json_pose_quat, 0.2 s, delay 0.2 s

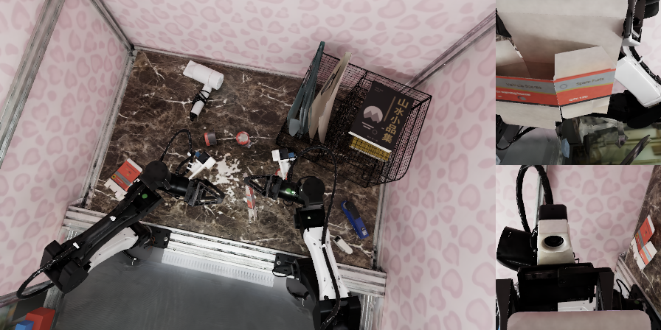R 253 -58 274, 7 100 -6, 18 -7 -98, 78. L 185 19 278, -8 -99 -8, -18 -6 98, 96. Camera 159 -73 1068, 17 4 -98, 20 -98 0
{"right": {"position": [0.253, -0.058, 0.274], "rotation": [0.681, -0.726, -0.043, -0.087], "gripper": 0.078}, "left": {"position": [0.185, 0.019, 0.278], "rotation": [0.679, 0.727, -0.094, 0.030], "gripper": 0.096}}

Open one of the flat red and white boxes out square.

{"right": {"position": [0.243, -0.042, 0.283], "rotation": [0.712, -0.698, -0.067, -0.030], "gripper": 0.067}, "left": {"rotation": [0.679, 0.727, -0.093, 0.029]}}
